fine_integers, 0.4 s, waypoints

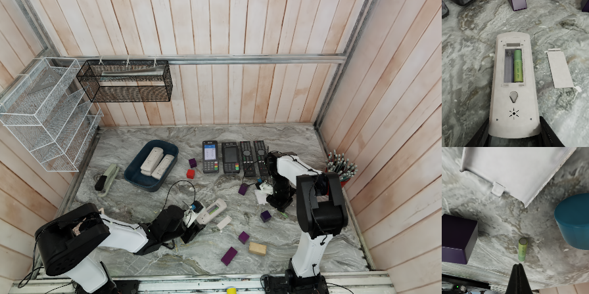R 256 -303 39, -24 -18 -95, 67 -74 -3, 0. L 228 17 13, 48 -61 -63, -79 -61 0, 49. Camera -138 -68 891, 64 -1 -77, -2 -100 -1
25639,-30300,3862,28195,10960,-4414,0,22822,1722,1314,22766,-11211,10911,4854

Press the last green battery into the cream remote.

26574,-30270,3743,28196,11148,-3599,0,22834,1717,1317,22774,-11186,10899,4167
